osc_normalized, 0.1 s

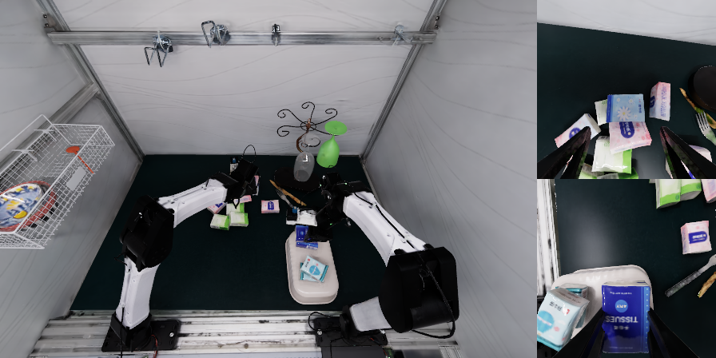R 258 -195 135, -1 42 -91, 100 -8 -5, 43. L 486 52 103, 67 10 -74, 15 -99 0, 88. Camera -55 -60 793, 64 -1 -77, -2 -100 0

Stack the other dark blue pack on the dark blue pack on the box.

[-0.003, 0.001, -0.023, -0.002, 0.005, -0.001, 0.16, 0.000, 0.000, 0.000, 0.000, 0.000, 0.000, -1.00]
